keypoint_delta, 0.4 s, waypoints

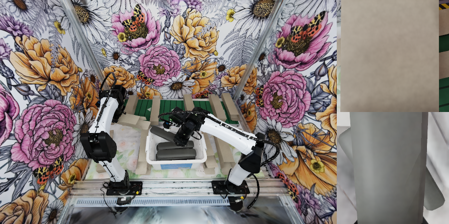R 43 634 358, -24 97 10, 48 3 87, 46. L -351 620 525, -42 89 20, 25 -10 96, 67. Camera 853, -2 74 67, 100 3 0

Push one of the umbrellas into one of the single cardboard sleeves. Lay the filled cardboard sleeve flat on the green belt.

R498493504500501523491496503 L512496500485498490494495501
